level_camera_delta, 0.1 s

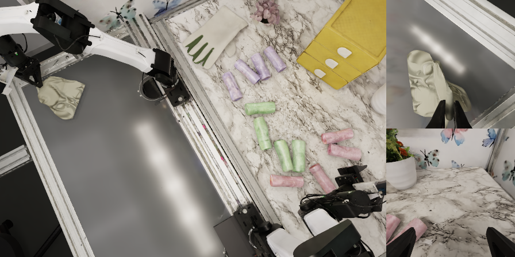R 535 782 9, 89 27 37, 39 -1 -92, 86. L -528 805 338, 14 90 -41, -89 30 35, 9. Camera 881, 0 98 22, 100 0 0

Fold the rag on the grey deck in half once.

R500500500 L498495500500500502534
